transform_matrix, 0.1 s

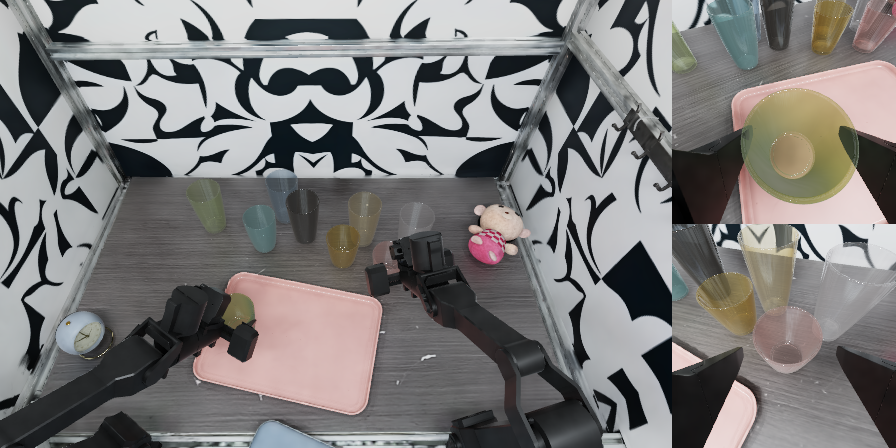R 372 -203 118, 73 20 -65, 27 -96 0, 86. L 254 148 107, 66 -37 -66, -49 -87 0, 77. Camera -123 -60 888, 62 0 -79, 0 -100 0
right matrix: 0.624 0.268 0.734 0.372 0.174 -0.963 0.204 -0.203 0.762 0.000 -0.647 0.118; gripper: 0.086
left matrix: 0.573 -0.486 0.660 0.254 -0.319 -0.874 -0.367 0.148 0.755 0.000 -0.656 0.107; gripper: 0.077

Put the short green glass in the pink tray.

right matrix: 0.623 0.268 0.735 0.372 0.172 -0.963 0.205 -0.203 0.763 -0.001 -0.646 0.118
left matrix: 0.555 -0.533 0.639 0.213 -0.352 -0.846 -0.400 0.170 0.754 -0.003 -0.657 0.105; gripper: 0.056
